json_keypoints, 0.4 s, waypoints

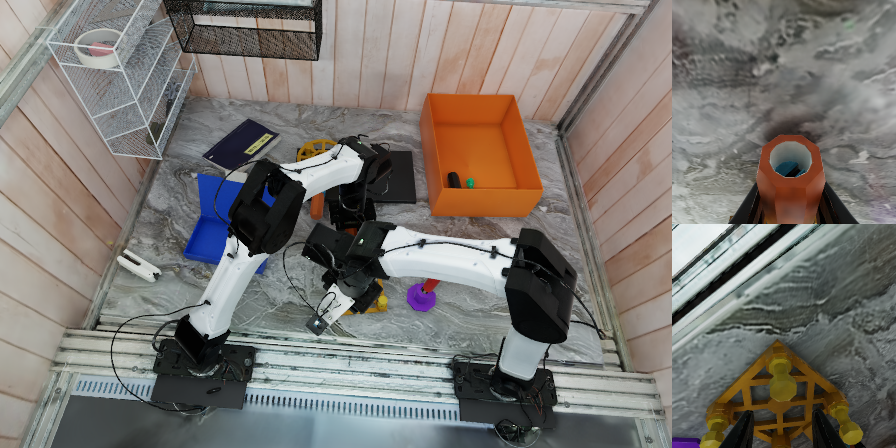R 130 27 84, 5 13 -99, 57 81 13, 38. L 317 22 23, -18 -3 -98, 18 -98 -1, 29. Camera -186 33 894, 52 3 -85, 7 -100 1
{"right": {"points": [124.7, 11.6, 202.9, 113.9, 3.7, 80.2, 147.1, 50.8, 88.0]}, "left": {"points": [339.4, 25.1, 141.3, 321.5, -1.9, 23.2, 312.9, 46.0, 23.6]}}

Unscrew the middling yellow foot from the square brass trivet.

{"right": {"points": [126.5, 35.0, 177.6, 114.7, 11.3, 57.1, 146.7, 58.1, 58.2]}, "left": {"points": [339.3, 25.2, 141.3, 320.5, 3.0, 23.2, 313.6, 41.4, 23.6]}}
